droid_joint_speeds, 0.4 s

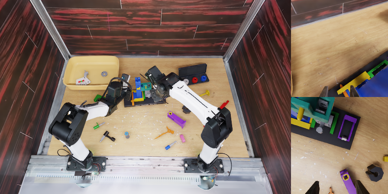R joints 40 102 95 -66 13 13, 324 -77 182, 36 2 -93, 40 -91 14, 46. L joints -27 98 45 25 -3 -1, 422 102 111, 81 -35 -47, -40 -91 -2, 28. Camera -137 -15 981, 49 2 -87, 2 -100 -1

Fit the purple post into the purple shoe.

[-0.17, 0.22, 0.06, -0.40, -0.13, -0.47, 0.51, 0.00, 0.00, 0.00, 0.00, 0.00, 0.00, 0.70]
